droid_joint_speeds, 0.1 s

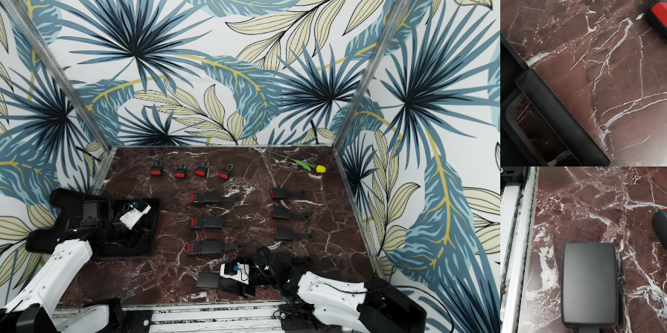R joints 54 61 10 17 -27 -18, 105 -35 71, 7 86 -50, 100 -8 0, 66. L joints 7 66 38 -33 25 39, 275 262 99, 46 -37 -80, -64 -77 -1, 64. Camera -74 -72 894, 61 -6 -79, -4 -100 4

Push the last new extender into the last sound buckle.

[0.00, 0.00, 0.00, 0.00, 0.00, 0.00, 0.28, 0.31, 0.03, -0.06, 0.29, -0.14, -0.35, 0.31]
